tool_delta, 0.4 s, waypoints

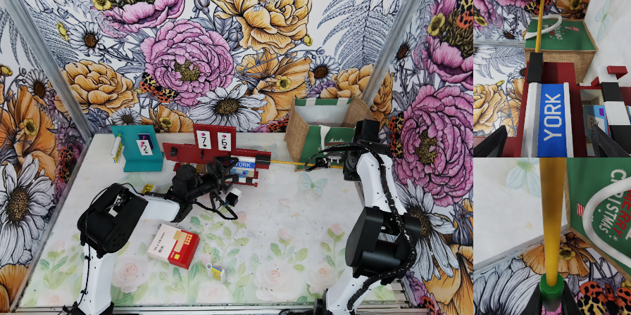R 382 705 555, 26 84 47, 10 -51 86, 17. L -1 729 571, 84 2 55, 0 100 -4, 85. Camera 885, 1 76 65, 100 -1 0

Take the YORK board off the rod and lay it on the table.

R500500500500500500486 L500496530499500499501
